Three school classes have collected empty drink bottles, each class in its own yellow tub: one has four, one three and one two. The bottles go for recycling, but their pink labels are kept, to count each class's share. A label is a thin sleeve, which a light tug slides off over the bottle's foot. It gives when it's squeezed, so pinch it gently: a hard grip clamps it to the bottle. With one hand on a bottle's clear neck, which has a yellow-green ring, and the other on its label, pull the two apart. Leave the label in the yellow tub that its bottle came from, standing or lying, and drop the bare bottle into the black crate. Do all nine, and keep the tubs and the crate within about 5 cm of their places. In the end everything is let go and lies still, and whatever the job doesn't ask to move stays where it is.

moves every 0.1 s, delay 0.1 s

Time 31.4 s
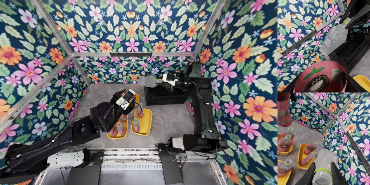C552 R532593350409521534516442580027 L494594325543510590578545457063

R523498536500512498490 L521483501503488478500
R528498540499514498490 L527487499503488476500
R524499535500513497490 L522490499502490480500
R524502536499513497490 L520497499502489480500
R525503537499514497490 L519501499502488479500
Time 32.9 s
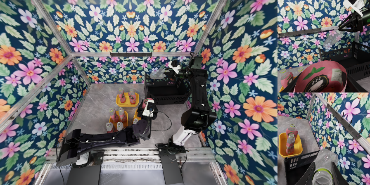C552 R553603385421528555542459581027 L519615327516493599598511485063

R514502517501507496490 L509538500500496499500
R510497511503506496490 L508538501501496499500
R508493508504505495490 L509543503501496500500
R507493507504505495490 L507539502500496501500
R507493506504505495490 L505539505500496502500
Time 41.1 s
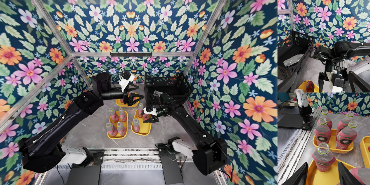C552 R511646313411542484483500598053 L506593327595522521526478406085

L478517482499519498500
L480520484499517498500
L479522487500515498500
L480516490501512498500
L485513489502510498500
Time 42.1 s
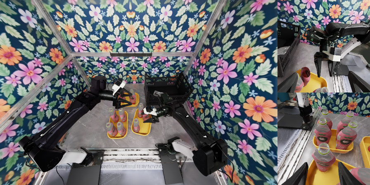C552 R511646313411543485483499598053 L493608327598522495502470405085

L495512494499504500500
L495512495499503500500
L496514496499503500500
L496512496499503501500
L497508496
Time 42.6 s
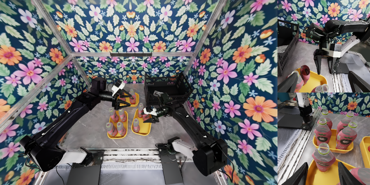C552 R511646313411543485483499598053 L492611326597522493500470405085

L498505495
L499502495
L499501495
L499501495
L499501496
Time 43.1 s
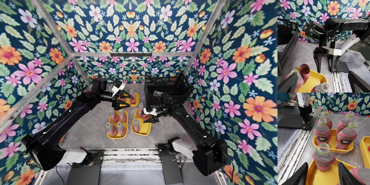C552 R511646313411543485483499598053 L492613326597522491499469405085

L499501497
L499501498
L499500498
L499499498
L499498498
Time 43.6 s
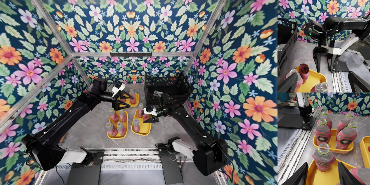C552 R511646313411543485483499598053 L492614326597522490498469405085

L499497499
L499497499
L499497499
L500498499
hold
hold
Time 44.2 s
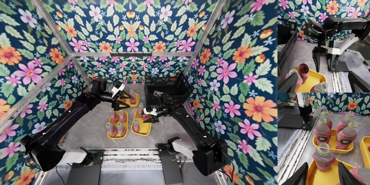C552 R511646313411543485483499598053 L492613325597522491498469405085

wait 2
R493501506501502501500
R486502512502504501500
R476506512503504502500
R469508512504505502500
R467511508503504502500
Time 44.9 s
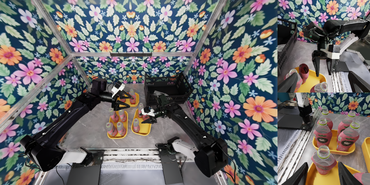C552 R506649312411542484482500598053 L491613325597522491498469405085

R468511507503504502500
R475508508504504502500
R481506508503504502500
R486504508503503502500
R488504506502502501500
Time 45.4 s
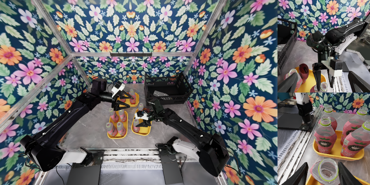C552 R497656309411543482481502598053 L491613325597522491498469405085

R491502507502502501460
R493499508502502502460
R496498509503502502465
R499503506499502499472
R499503506499502499472
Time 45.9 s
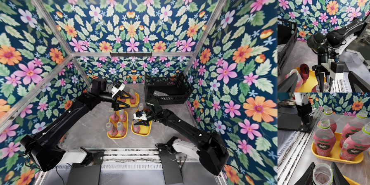C552 R495656309411541483480499598029 L492613325597522491498469405085

R499503506499502499472
R499503505
R500502505
R502499502499502498490
R503496500497502497490
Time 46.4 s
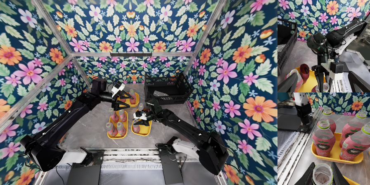C552 R495656309411541483481499598029 L492613325597522491498469405085

R504484498496502496490
R505472498495502495490
R503458499497501497490
R502448499
R502457498
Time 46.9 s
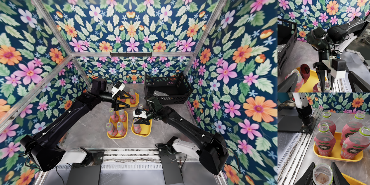C552 R495649309412545482482505598029 L492613325597522491498469405085

R501460499500501502490
R500460500500502502490
R500457503498505504490
R501457506496508506490
R507459509491512506490
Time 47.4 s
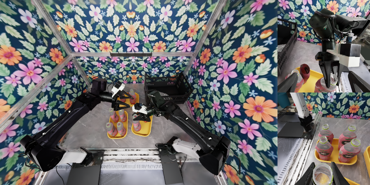C552 R495636310411543483485506599029 L492613325597522491498469405085

R511454512489514507490
R514445518490516508490
R515442519490515509490
R513450514491511509490
R512453514491511509490
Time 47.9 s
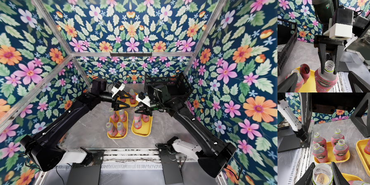C552 R500622319407538499508521598029 L492613325597522491498469405085

R511455516491511509490
R509458516493510508490
R507458516494510508490 L513500504501498499500
R506458516495509508490 L526500507502496498500
R505462513497507507490 L538503505501496498500
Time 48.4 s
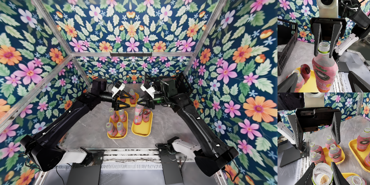C552 R503611327406533510522534592029 L494613326597522492499470405085

R505467509501505506490 L545506502500497499500
R503474503503503505490 L536507505500497499500
R502479500504501504490 L529510504499498500500
R502480500505501504490 L524511501499500501500
R502480500506500504490 L518508500499500501495
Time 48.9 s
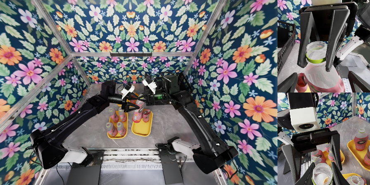C552 R504608330406532513526538589029 L506615324597521492498469405085

R502480500507500504490 L512506501500500501495
R501480499507500504490 L506501504500499500492
R501480499507499504490 L504500504501499499492
R501481499507499503490 L504499504501500499492
R501485498506499503490 L504500504501500499492
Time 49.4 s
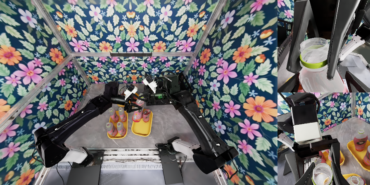C552 R504606330406531515526538589029 L509617323597522491498468405074

R500491498504499502490 L503501503500500500492
R500497497 L503500501500500500492
R500500497 L502497500501500500492
R499500497 L501497500501500500492
R499500497 L500498500501500500492
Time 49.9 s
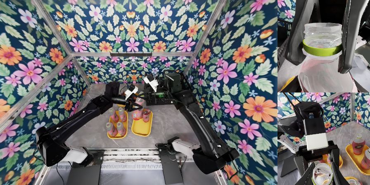C552 R504603331405528516526534590029 L510618324597522491499468405064

R499501497 L500498500501500500495
R500501498 L500498500500500500495
R500501498 L500499500500500500506
R500502498
R499503499
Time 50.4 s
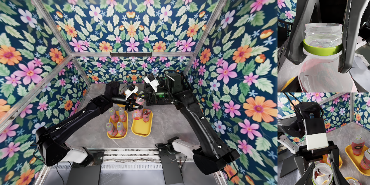C552 R505602330405528517526534591029 L510617324597522491499469405063

R499503499 L499500500
R499503499
R499503499
R499502499 L499499500
R500502499 L498499500
R500501499 L498501500501500499500
R501499498498499499490 L498502499502500498500
R502494499497499499490 L497509497503501498500
R504490500497499499490 L496515494503501498500
R505483502497499499490 L494522492502500498500
R506475502 L492528490
R507468505 L491534489
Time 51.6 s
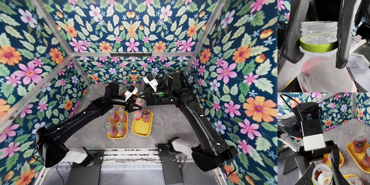C552 R505603330406531513524537590029 L509619323598519492497472404063

R509465508503501503490 L491541489
R507470508502501502490 L491535489
R505473507 L491532489
R503478505 L493524491
R503484505 L494516492501500500500
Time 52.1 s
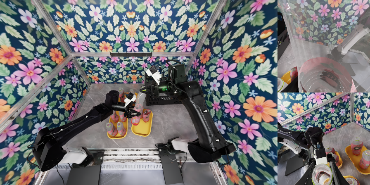C552 R507592333406529515525535590028 L507633320597521491498468405063

R503488506500500501490 L494510493
R503489507 L493510493
R503490506 L494511493
R502491506 L495507494
R502492507 L495506494
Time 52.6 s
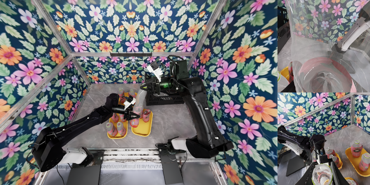C552 R508587333405528514523536590028 L506638318597522491498468405063

R503493510 L494507493501500499500
R504493511501502499490 L494509493
R504494511502502499490 L494508492
R503496510502502499490 L495505493
R502498509502502499490 L495502494
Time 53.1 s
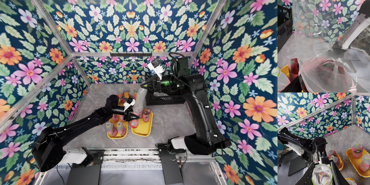C552 R508585333405527513523536590028 L505641318597522491499468405063

R502499509502503499490 L496500494
R502499509502503499490 L496500494
R502499509502503499490 L496500494
R502499509502503499490 L496499494
R502499509502503499490 L497498496
R502500508502503499490 L498497498
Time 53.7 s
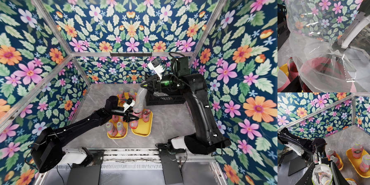C552 R508584334405527513522536591028 L504642317597522491499468405063

R502501507 L499498499
R501501505
R501501504
R501501503
hold
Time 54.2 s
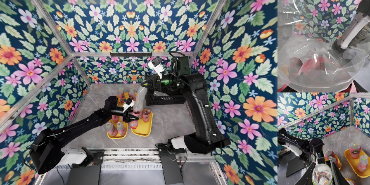C552 R508584335405527515524535591028 L504641317597521491498469405063

hold
hold
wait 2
R503495506506500503490 L502499505502493500500
R507490514512502506490 L503498511503486500500
R515491523518504508490 L504497513505478500500
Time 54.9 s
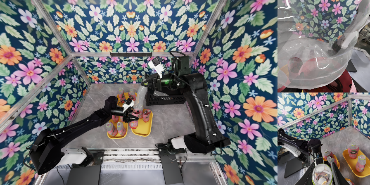C552 R509584337405527518526532591028 L504641317597521493500469405063

R520491524521505509490 L505495514507473500500
R524489524523505510490 L504494513507470499500
R525486524524505509490 L503493515508468499500
R516486513518502507490 L501494517506474499500
R516487514518501506490 L500494518506473498500
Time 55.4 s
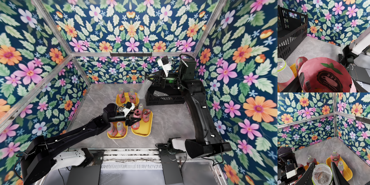C552 R519585351407514535537514592028 L506641316596522519524477406063

R519489515518502505490 L498494517507472498500
R516493511514502504490 L499494512505477498500
R519494514514503503490 L498491512506476497500
R521495516515503503490 L497489514507473496500
R517498513511502502490 L497491511506478496500
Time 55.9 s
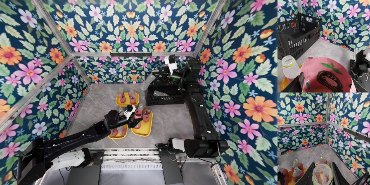C552 R527582359409502542542498591028 L507642317588521542546484413063

R519503518510503503490 L497492511506476496500
R521505521511504503490 L496491513507473495500
R527510526512505503490 L499494510508471495500
R530511529512506503490 L501500509507470495500
R528512527513505503490 L499506512507468496500
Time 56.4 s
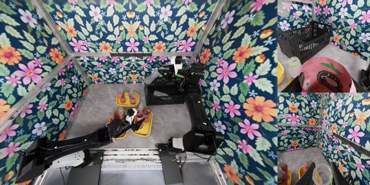C552 R538584368413493548548485586028 L509640315577515562564490424063

R526512524513505503490 L498507512507467496500
R525514523513505503490 L498507512507467495500
R525516523513505503490 L498505511508467495500
R525520525511505504490 L500503511508469494500
R524523526510505505490 L501501510508472493500
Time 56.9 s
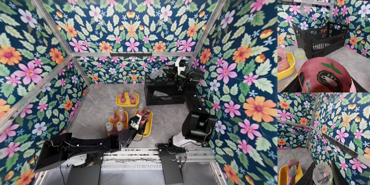C552 R549591380416484552554472579028 L512648315554510583584497446063

R518518519507504506490 L499498509506478494500
R516520519503504507490 L499500507505482495500
R516521520500505507490 L501501505504485496500
R516523522498505507490 L504504503503488497500
R513517518496504507490 L507514503502491498500
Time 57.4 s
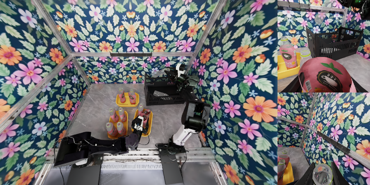C552 R555601388417478552556467576028 L513650317536501593593497464063

R509507511497504506490 L508521504501493499500
R505498505498503506490 L509530506501495500500
R504495503499503505490 L508532507500496501500
R504496504498503505490 L506529508500497500500
R504497504498503505527 L505522508500497499500
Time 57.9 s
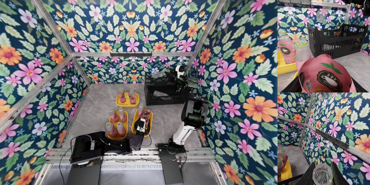C552 R557605391418478553558469576028 L516660318533501594594498467063

R504498504498503505527 L505518507500497499500
R503499503498502503523 L504516508500497499500
L504515507500497500500
R500502500 L503514506
R499503500 L503514506
